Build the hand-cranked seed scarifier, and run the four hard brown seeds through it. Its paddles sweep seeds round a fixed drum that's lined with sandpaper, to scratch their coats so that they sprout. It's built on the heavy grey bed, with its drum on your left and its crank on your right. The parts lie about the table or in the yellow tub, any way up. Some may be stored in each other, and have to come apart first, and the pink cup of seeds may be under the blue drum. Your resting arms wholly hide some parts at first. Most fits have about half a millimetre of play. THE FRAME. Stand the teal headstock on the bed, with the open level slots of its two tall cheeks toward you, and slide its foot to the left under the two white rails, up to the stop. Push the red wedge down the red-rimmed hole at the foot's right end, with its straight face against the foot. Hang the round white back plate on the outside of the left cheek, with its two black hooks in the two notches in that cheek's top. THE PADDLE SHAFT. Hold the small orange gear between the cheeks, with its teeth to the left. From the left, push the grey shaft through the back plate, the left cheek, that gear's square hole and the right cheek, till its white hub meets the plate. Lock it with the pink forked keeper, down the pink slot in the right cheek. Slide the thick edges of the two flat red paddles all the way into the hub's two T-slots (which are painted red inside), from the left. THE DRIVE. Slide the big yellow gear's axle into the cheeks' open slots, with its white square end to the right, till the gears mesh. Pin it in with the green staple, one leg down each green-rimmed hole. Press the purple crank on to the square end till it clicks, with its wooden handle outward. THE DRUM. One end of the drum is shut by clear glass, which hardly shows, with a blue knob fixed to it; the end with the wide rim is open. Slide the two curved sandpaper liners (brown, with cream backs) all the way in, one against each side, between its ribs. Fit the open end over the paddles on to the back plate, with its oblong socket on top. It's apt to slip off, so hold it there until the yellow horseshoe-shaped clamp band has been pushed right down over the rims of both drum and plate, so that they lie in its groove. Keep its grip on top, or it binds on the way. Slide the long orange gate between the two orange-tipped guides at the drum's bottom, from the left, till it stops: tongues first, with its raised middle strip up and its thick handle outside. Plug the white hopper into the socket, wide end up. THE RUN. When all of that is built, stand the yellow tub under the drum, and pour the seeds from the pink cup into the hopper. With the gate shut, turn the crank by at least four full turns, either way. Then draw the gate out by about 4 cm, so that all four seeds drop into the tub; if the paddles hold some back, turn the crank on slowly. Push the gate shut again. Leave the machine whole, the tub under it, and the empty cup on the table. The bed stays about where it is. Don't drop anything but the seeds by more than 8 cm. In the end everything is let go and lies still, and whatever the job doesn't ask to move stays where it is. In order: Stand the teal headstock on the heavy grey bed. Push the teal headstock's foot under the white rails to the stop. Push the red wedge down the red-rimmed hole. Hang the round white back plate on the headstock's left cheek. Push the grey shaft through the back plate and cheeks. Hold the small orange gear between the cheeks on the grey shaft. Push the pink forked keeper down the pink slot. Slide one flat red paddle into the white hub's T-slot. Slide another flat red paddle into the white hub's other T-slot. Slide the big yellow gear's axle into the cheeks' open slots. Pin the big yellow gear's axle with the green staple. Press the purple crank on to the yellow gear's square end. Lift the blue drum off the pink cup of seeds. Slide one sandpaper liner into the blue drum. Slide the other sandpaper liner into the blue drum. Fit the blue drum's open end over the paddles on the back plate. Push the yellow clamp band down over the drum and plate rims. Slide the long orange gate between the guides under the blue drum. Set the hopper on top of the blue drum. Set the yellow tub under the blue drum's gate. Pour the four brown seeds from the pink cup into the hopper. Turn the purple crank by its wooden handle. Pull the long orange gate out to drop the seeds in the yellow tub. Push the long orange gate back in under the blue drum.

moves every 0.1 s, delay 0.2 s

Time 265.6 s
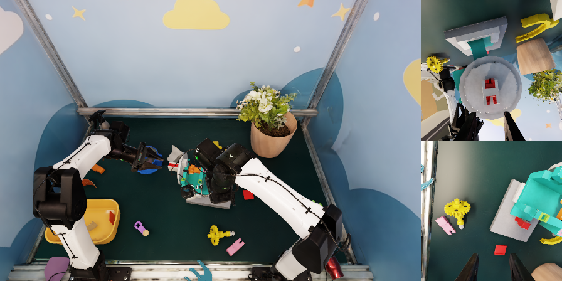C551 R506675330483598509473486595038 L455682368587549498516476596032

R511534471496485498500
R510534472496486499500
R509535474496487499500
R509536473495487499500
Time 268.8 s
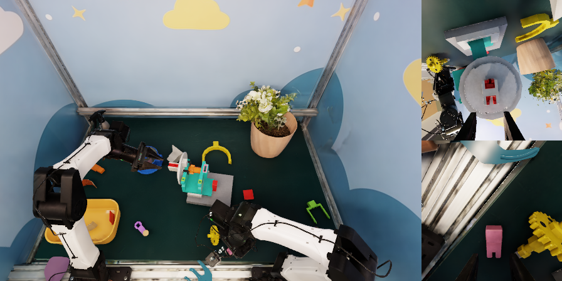C551 R522711301492599493437500577038 L455681368587549498516476596032

R499509500
R499517500
R498516500
R495515503
R492513505502501503500
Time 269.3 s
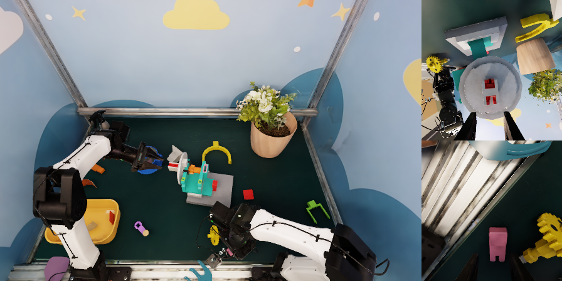C551 R523713300494600492437502577038 L455681368587549498516476596032

R492514504502501503500
R493513504502501503500
R492508504502501503500
R492507504502501503500
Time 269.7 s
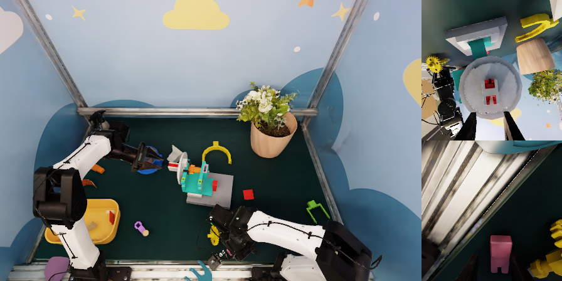C551 R523719300495600492437503577038 L455681368587549498516476596032

R493507503502501503500
R494508502
R494509502
R493506502
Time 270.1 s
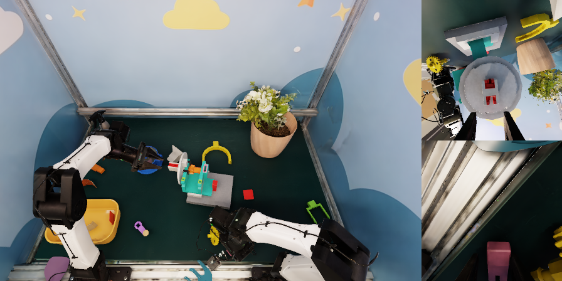C551 R523721300494600492437502577038 L455681368587549498516476596032

R494504502
R494501502
R495500502
R495500502
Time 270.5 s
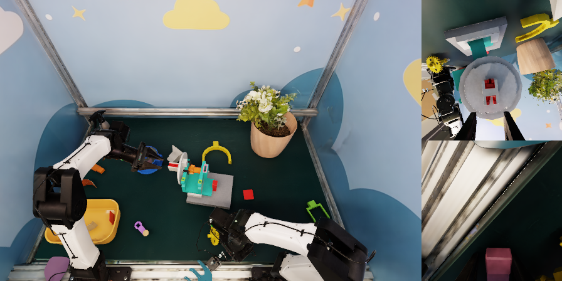C551 R522724300494600492437502577038 L455681368587549498516476596032

R496500501
R496500501
R498500501
hold
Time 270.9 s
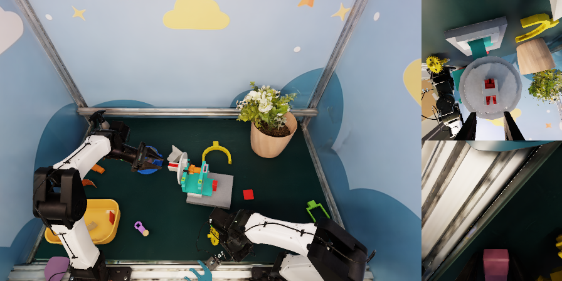C551 R522724300493599493437501578038 L455681368587549498516476596032

hold
hold
hold
R500500500500500499463
R500500500500500499463
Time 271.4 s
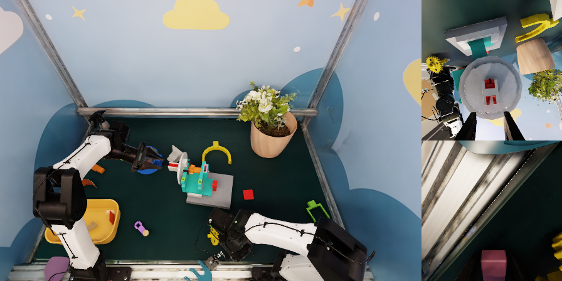C551 R521724301492599494437500578038 L455681368587549498516476596032

R500500500500499499476
R500500500500499499476
R500500500500499499476
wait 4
R500489500500500500490 L497499499504501501500
R500477501500501500490 L494499497508502503500
R500466504498505504490 L488497494514504507500
R498458508497509509490 L483496491519505510500
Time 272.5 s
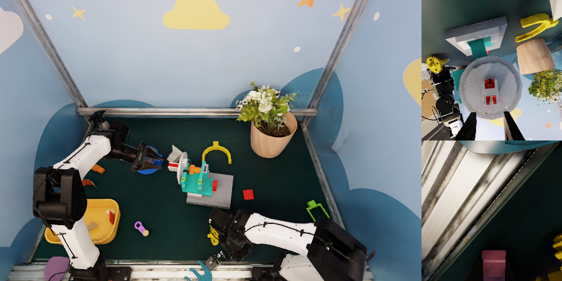C551 R521723300493599493437501578025 L455682368587549498516475595032

R499459509494513513490 L478494489523507512500
R501462508491514514490 L477495488524508514500
R500464507490514516490 L476498487523509515500
R498463507491513518490 L476500486522509516500
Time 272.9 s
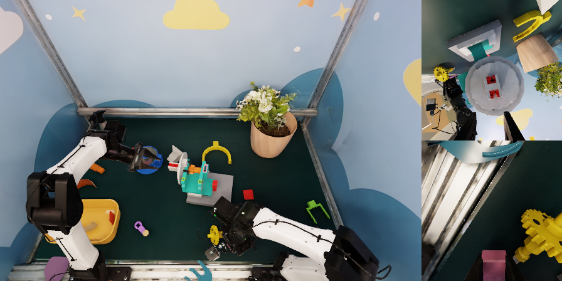C551 R521714303485599493444498583025 L453680366585553502521463590032

R496461507493512520490 L475500486521509517500
R495459507494512521490 L475499486522510517500
R494458508495512522490 L475499487522510518500
R493457508495512522490 L475500486521511518500
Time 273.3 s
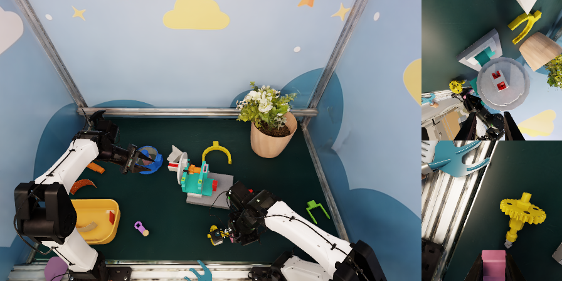C551 R522704308467594489463498593025 L447678363577563509536445576032

R493456509497512523490 L474501487520511519500
R493455509498511523490 L474501487520512519500
R493454510499511524490 L473501487519512519500
R493453511501511524490 L473500487519512520500
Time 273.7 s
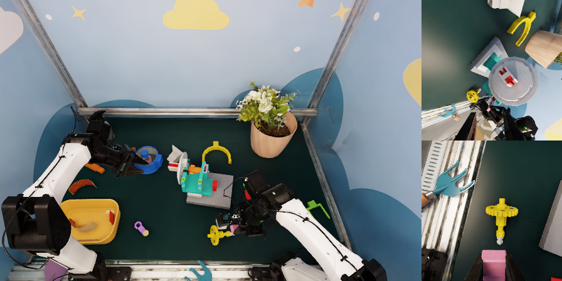C551 R522694312449586492480497598025 L441677359569571515551437559032

R492452513502512525490 L473499487519512520500
R492451514504512525490 L473499487518513521500
R489452519505512526490 L473500487517513522500
R486454525506512526490 L472500487516514522500
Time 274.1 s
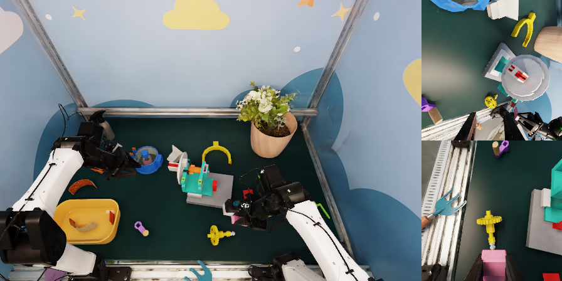C551 R522683316433574500495496600025 L435675356560577522566437541032

R480457533507511526490 L472501487516514522500
R477459539508510526490 L472500487515513522500
R482468531507507521490 L478501490511510518500
R481473533506506520490 L479500492510509517500
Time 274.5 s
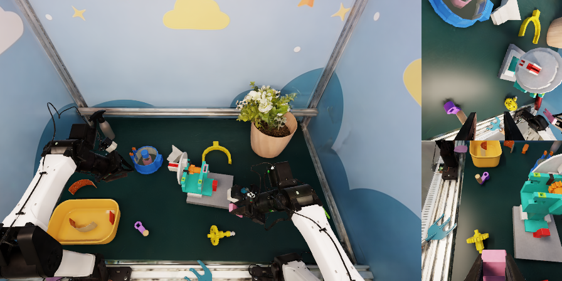C551 R519675321421560510508495599025 L430674353551582527579444524032

R480474537506506520490 L478501493509509517500
R480476537506505519490 L479501492509509517500
R478473539507503520490 L479500491509509517500
R476470541508502522490 L478499491509509518500
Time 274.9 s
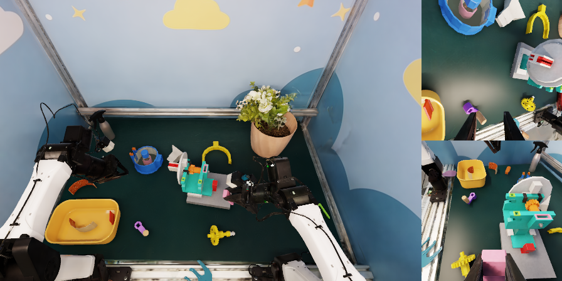C551 R514670332412544520520495598025 L425673350541586531589455508032

R477470540508500521490 L478499492508509517500
R477468540508498521490 L478499492508509518500
R477464541509497522490 L477500491507509518500
R477464538510496521490 L478500491507509518500
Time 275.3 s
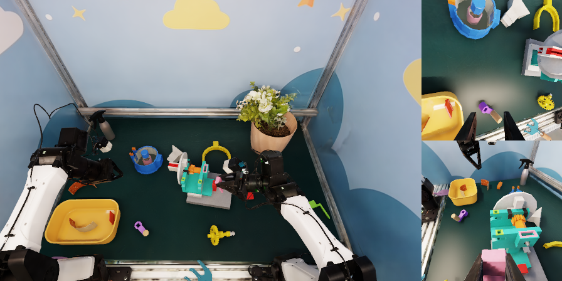C551 R508669344407530523524501597025 L421672348533588535594466496032

R479465535510495520490 L478499491506509518500
R481465530511494518490 L479499492506508517500
R484464527512494516490 L481499493505507516500
R486463522513494514490 L482500494504505514500
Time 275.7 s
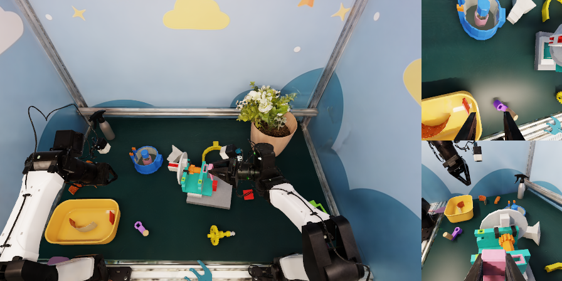C551 R502668355404516521522507597025 L417671346525589538597478487032

R490465514513495512490 L485500496503504511500
R494473507512497509490 L487501497502503509500
R497481503511498506490 L488501497502502508500
R498486502510499504490 L488501497502502508500
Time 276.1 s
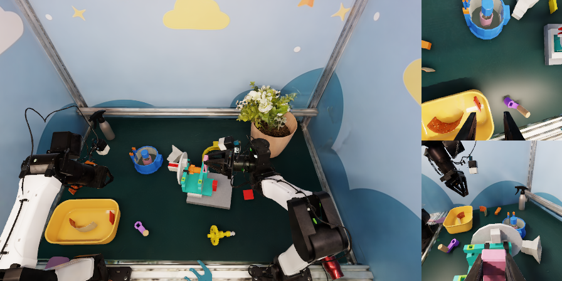C551 R497666363401504517517508598025 L414671344519590540597489479032

R499492501508499503490 L488500497502501508500
R499496501507500502490 L489500497502501508500
R500499501506500502490 L489500497502501507500
R500501501506500502490 L490500497502501507500
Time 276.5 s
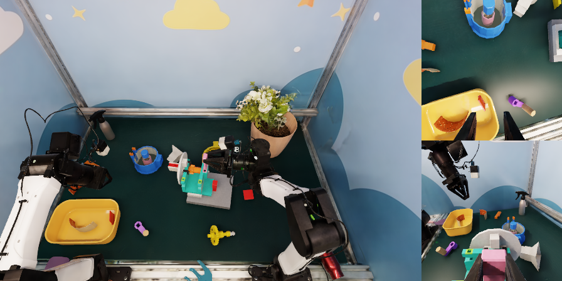C551 R497664363401501515515505599025 L413671344517590540597493476032

R500499501506500502490 L491500497502500506500
R500495501505500502490 L491500498502500505500
R500492500506500502490 L492500498501499504500
R500491500506501502490 L492501499501499504500
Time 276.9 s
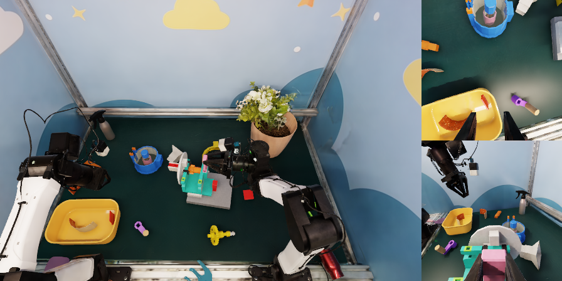C551 R497667363401500515515504599025 L412670343514590541597496475032

R500492500505501502490 L493501499501499504500
R500493500505501501490 L494501499501499503500
R500493501504501501490 L495499500
R500495501503501501490 L497499501
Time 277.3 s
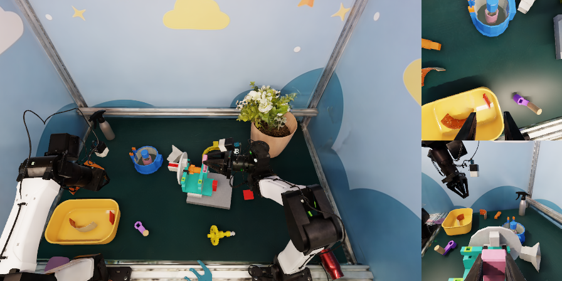C551 R497666363401499515515503599025 L411671343512591541597498475032

R500495501 L499499502
R500497500
hold
hold
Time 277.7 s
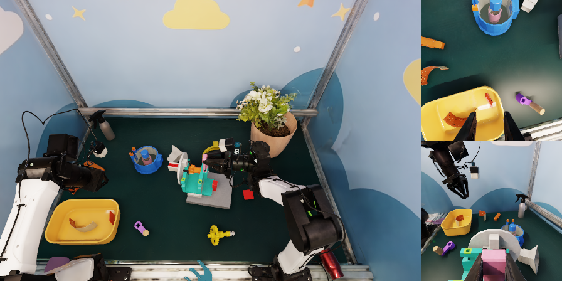C551 R496665363401498515515500599025 L410671343511591541597500476032

hold
hold
hold
hold
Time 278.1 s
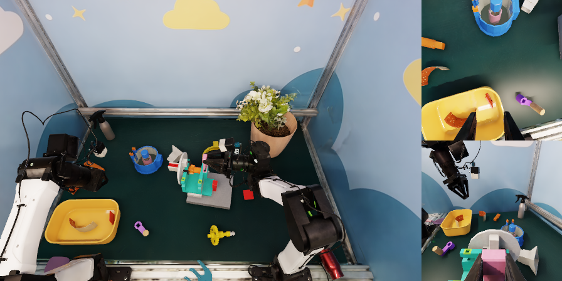C551 R496665363401498515515499599025 L410671343511590541597500476032

R501501501500500498490
R502503502499501497490
R502505502
R502503502
R502500502
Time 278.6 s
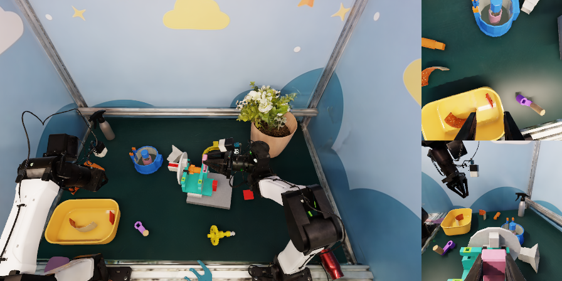C551 R496666363401499515515502599025 L409671343511590542597500476032

R502499501
R502499501
R502499501
R502499501
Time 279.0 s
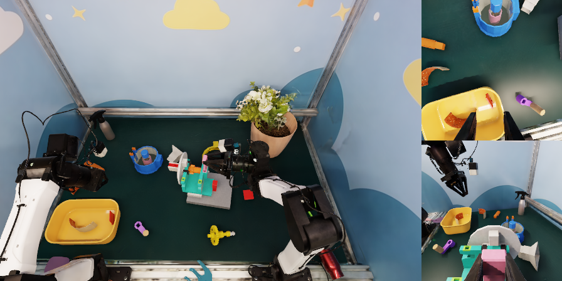C551 R497667363401500515515502599025 L409671343511590542597500476032

R501498501
R501498501
R500497500
R500497500
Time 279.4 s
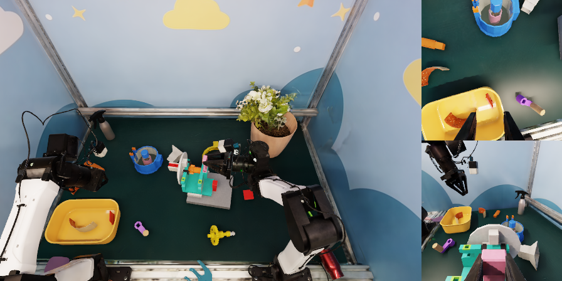C551 R497668363401501515515501599025 L409671343511590542597500476032

R500497500
hold
hold
hold
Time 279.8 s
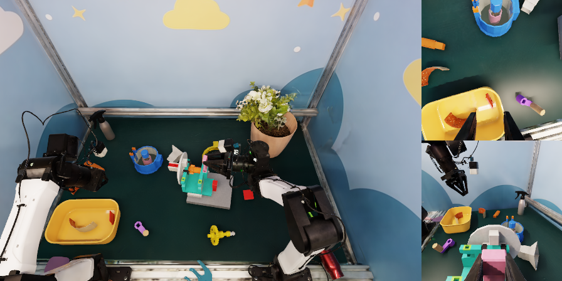C551 R497667363401501515515501599025 L409671343511590542597500476032

R500497501
R500496501
R500497501
R500500501
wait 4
R500501501
R500503501
R501504501
R501506501
R501509501
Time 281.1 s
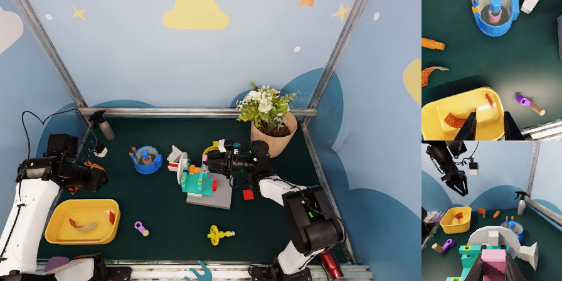C551 R497667363401501515515500599025 L410671343511590541597500475032

R501512501
R501516501
R501520501
R501521501497500500490
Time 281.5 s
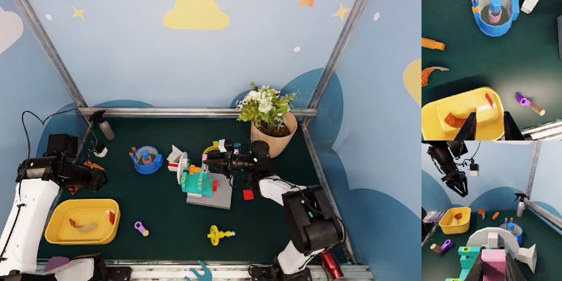C551 R496666363401499515515498599025 L410671343511590541597500475032

R501521500497500500490
R501520499497500500490
R501521499495500499490
R501524499494500499490
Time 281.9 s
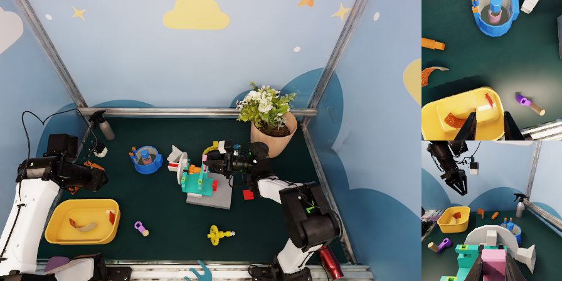C551 R496668364401498515515495599025 L410671343511590541597500475032

R501527499493500498490
R501529499492500498490
R501531499491500498490
R501534499490501498490
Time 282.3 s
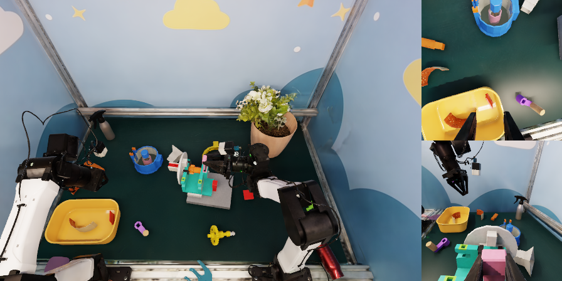C551 R496668364401497514515492599025 L410671343511590541597500475032

R501536500489501497490
R501535501488501497490
R501535501486501497490
R501535501485502496490
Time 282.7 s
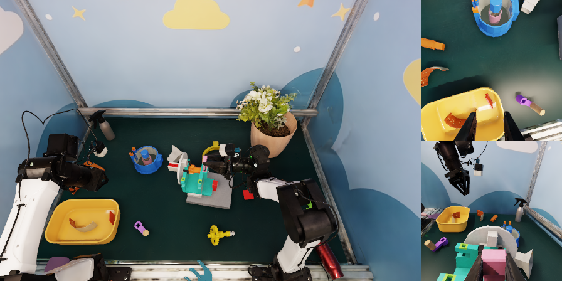C551 R496668363401495513514488598025 L410670343511590542597500475032

R501535502485502496490
R501535502485502496490
R501535502484502496490
R501535502485502496490
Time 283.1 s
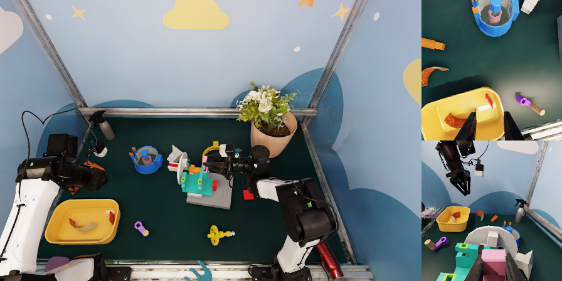C551 R496668363401495512513487598025 L410670343511590542597500475032

R500500500500500500490
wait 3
R499501500497500499490
R499499500495500498490
R498498500493500498490
R498497499491500498490
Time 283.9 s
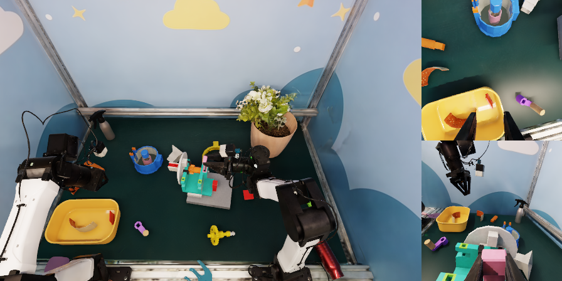C551 R496668363401495513513487598025 L410670343511590542597500475032

R499496499492500498490
R500495499492501498490
R500495499492501498490
R499494498492500498490
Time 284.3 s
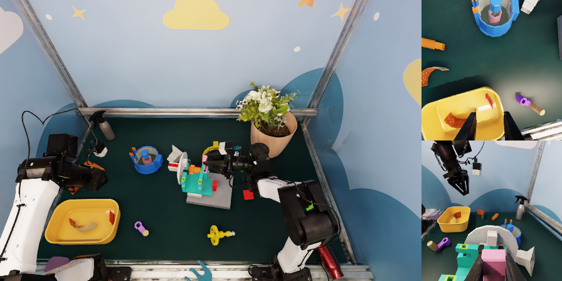C551 R496668364401497514514493599025 L410670343511590542597500475032

R499497498494500498490
R499500498496500499490
R499498498
R499495498
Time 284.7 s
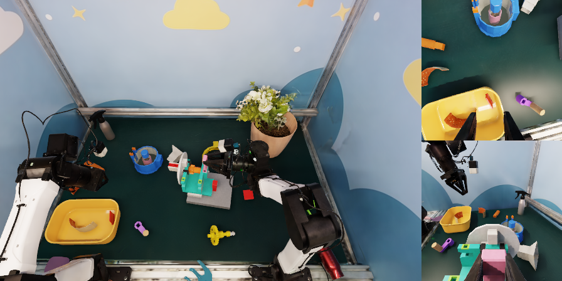C551 R497668364401501515515501599025 L410670343511590542597500475032

R499495498
R499495498
R499495498
R499495498
R500495498
R500495498
R500495498
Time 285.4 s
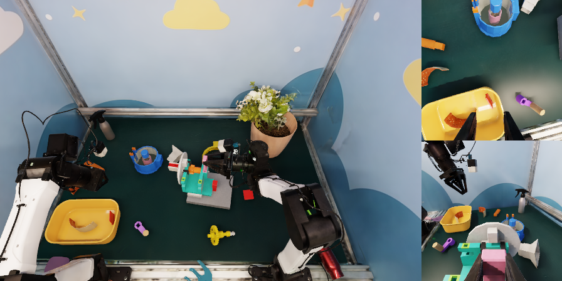C551 R497669364401502515515503599025 L410670343511590542597500475032

R500496498
R499497499
R499498499
hold
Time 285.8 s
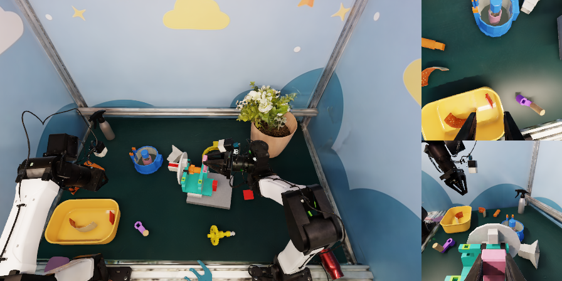C551 R497668364401501515515502599025 L410670343511590542597500475032

hold
R499499499502499501490
R499498499
R499499499503499501490
R499502499
R499504498
